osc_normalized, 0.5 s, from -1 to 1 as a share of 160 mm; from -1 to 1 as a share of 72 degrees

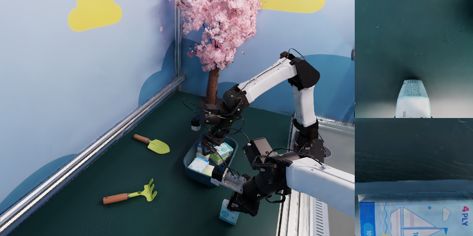R 352 -67 49, 32 -5 -95, -6 -100 4, 93. L 193 185 77, 45 1 -89, 1 -100 0, 19. Camera 157 611 651, 38 -74 -56, -89 -46 0

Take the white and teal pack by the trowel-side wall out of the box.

[-0.004, -0.002, -0.002, 0.002, 0.001, 0.003, -0.97, -0.004, -0.007, -0.002, 0.003, 0.002, 0.000, 0.13]
